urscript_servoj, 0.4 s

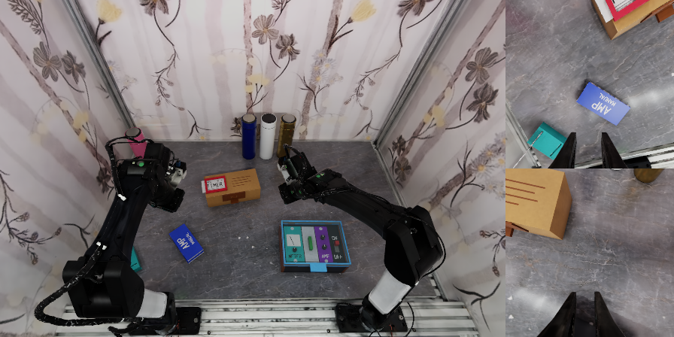R joints 33 100 77 -37 5 7, 374 -77 136, 47 20 -86, 41 -91 0, 19. L joints 0 83 80 -75 3 17, 289 298 195, 22 -2 -98, -32 -95 -5, 25. Camera -116 62 882, 62 -2 -78, -1 -100 1
servoj([0.5709, 1.7398, 1.3489, -0.6378, 0.0844, 0.1298]) # right
rq_move(206) # right
servoj([-0.0022, 1.4455, 1.4006, -1.3085, 0.0452, 0.3010]) # left
rq_move(191) # left

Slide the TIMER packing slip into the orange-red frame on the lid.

servoj([0.4148, 1.4379, 1.3172, -1.0594, 0.0261, 0.0962]) # right
servoj([0.0078, 1.3272, 1.3630, -1.3644, 0.0265, -0.0140]) # left
rq_move(194) # left
